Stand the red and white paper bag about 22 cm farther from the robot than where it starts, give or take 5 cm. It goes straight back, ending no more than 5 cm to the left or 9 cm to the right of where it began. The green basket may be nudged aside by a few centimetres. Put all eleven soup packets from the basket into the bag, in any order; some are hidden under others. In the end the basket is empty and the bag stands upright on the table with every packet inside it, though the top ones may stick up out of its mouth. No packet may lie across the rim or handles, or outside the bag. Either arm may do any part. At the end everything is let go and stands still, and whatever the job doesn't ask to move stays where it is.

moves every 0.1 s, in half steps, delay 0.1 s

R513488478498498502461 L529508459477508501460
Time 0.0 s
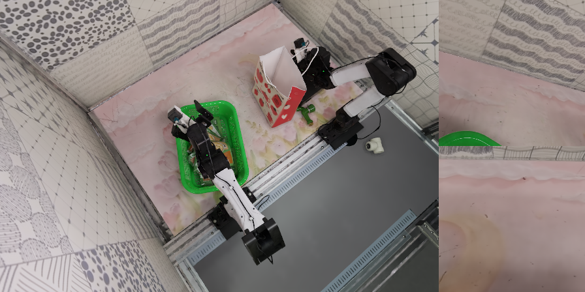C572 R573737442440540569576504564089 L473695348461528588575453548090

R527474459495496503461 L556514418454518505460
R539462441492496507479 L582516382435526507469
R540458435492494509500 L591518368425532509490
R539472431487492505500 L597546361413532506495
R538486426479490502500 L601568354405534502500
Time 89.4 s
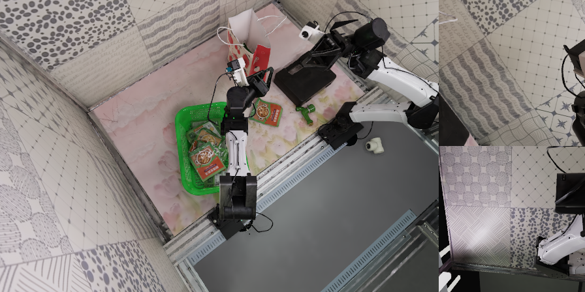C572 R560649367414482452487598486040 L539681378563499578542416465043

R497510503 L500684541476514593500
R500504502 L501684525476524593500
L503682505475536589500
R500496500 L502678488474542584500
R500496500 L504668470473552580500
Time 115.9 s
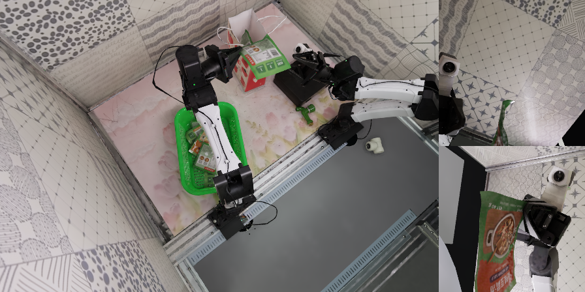C572 R552666379408460502461589477040 L514652378577504564472413540002

L498502502
L498502502
L498502502
hold
hold
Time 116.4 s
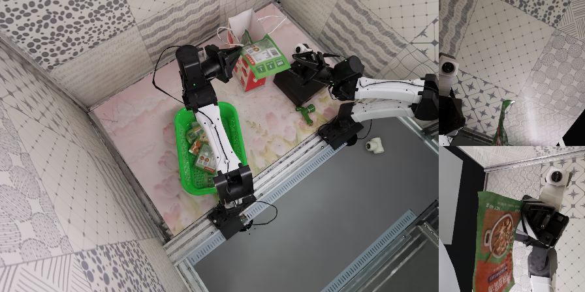C572 R552666379408461502461589477040 L513652378577504564472412540002

hold
hold
hold
hold
hold
hold
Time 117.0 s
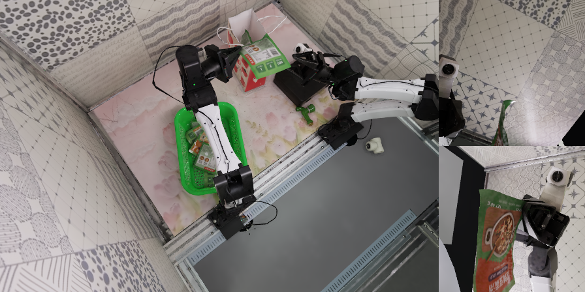C572 R552666379408460502461589477040 L513652378576505564472413540002

hold
hold
hold
R474454499514496484500 L493492503513500507499
R446406495529494469500 L484484507526500514499
R426402494529494469500 L486484507524502513499
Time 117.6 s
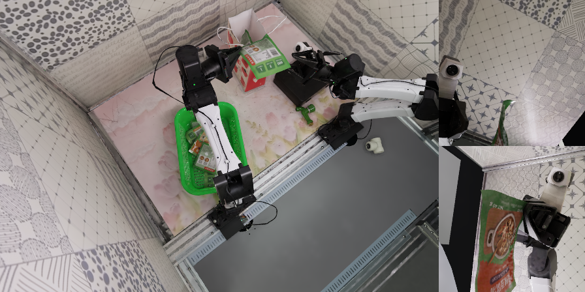C572 R551660379408462501463590480040 L513652378576505564473412539002

R413456494521494468500 L489488506518502510499
R406538500507496465500 L495492505511502506499
R408560501499496467500 L497494505509502504499
R440548502499498477500 L495494505507502504499
R466540497497498483500 L503492505506504501499
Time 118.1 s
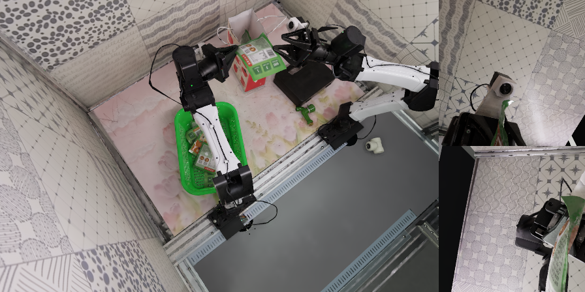C572 R538644379405469495469595491040 L510651378575504566477408531002

R477544495497498485500 L507494504504506501499
R478546497495498485500 L507494506504506501499
R478546499495498485500 L505494503
R478546499495498485500 L506492501
R480544500497498485500 L504492499
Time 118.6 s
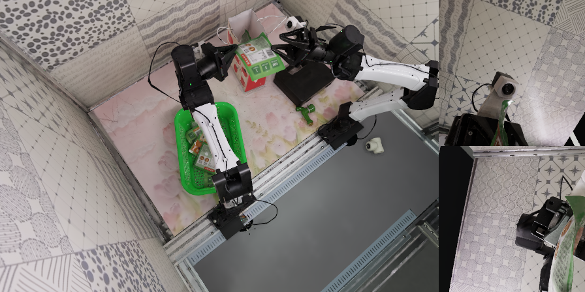C572 R537644378405469495470595492040 L510651379576503565478407530002

R482542500497498485500 L505492497
R484538499497498487500 L505492497
R488534498496498489500 L504492499
R488532499496498489500 L504494499
R490530500498498489500 L504494499
R490530500498498489500 L505496497
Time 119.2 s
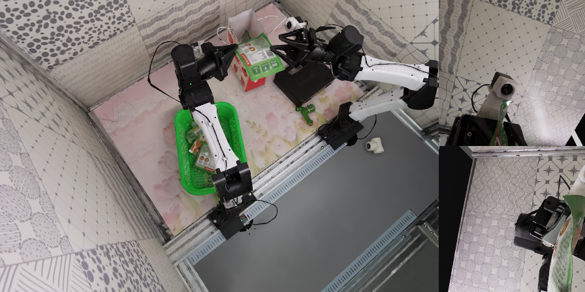C572 R537644378405470495470595492040 L510651379576503565478407529002

R490530500498498489500 L505496497
R490530500498498491500 L502496498
R490528500498498491500 L503496497
R490530500498498491500 L503496497
R490528500498498489500 L503496497
R490528500498498489500 L503496497
R490528500498498489500 L502496498
R490528500498498489500 L502496498
R490528500498498489500 L502496498
R490528500498498489460 L502496498
R488528499498498489460 L502496498
